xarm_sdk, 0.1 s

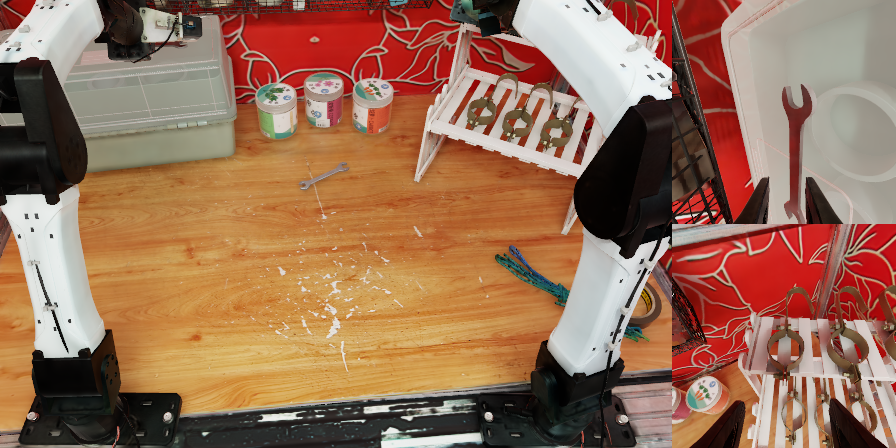R 484 -245 344, 81 -35 -47, -41 -91 -2, 61. L 578 326 237, 75 3 -66, -66 -2 -75, 25. Camera -254 -4 708, 65 -1 -76, 0 -100 1
right.set_servo_cartesian([483.9, -245.4, 344.2, -177.4, -61.7, -26.7])
right.set_gripper_position(566)
left.set_servo_cartesian([578.1, 326.1, 237.4, -131.0, 0.3, -87.9])
left.set_gripper_position(236)

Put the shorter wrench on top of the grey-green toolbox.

right.set_servo_cartesian([470.8, -242.1, 326.0, -181.3, -59.3, -24.3])
right.set_gripper_position(557)
left.set_servo_cartesian([553.9, 325.0, 254.8, -130.9, 0.3, -87.9])
left.set_gripper_position(238)
